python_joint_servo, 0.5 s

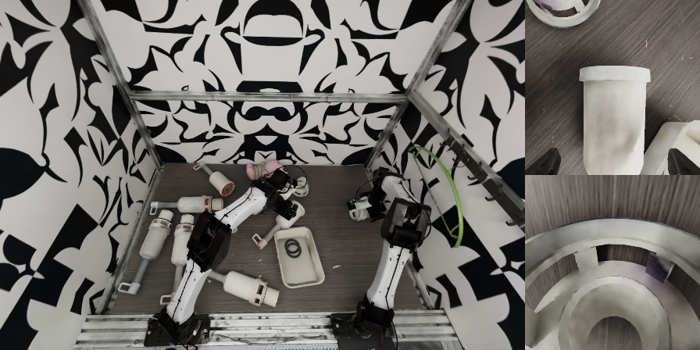R joints -19 132 110 -65 5 -113, 427 -473 31, 0 -11 -99, 100 7 -1, 80. L joints -39 131 115 -46 15 2, 404 -78 99, 19 -47 -86, -71 -67 21, 83. Camera -91 66 900, 65 -5 -76, -3 -100 4
right.servo_j([-0.324, 2.310, 1.913, -1.133, 0.094, -1.974])
right.gripper.move(0.080)
left.servo_j([-0.680, 2.280, 2.004, -0.795, 0.257, 0.027])
left.gripper.move(0.083)

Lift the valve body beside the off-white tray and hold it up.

right.gripper.move(0.040)
left.servo_j([-0.680, 2.280, 2.004, -0.792, 0.257, 0.027])
left.gripper.move(0.087)
